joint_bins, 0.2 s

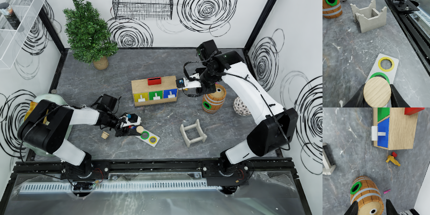R joints 22 83 83 -69 -1 -77, 295 -181 213, 32 13 -94, 93 12 34, 41. L joints -23 87 26 -7 54 63, 170 78 51, -12 -82 -56, -99 13 1, 34. Camera -199 -8 881, 51 -2 -86, -2 -100 1

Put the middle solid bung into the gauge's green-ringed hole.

128 128 128 128 128 128 111 124 142 121 146 126 124 60
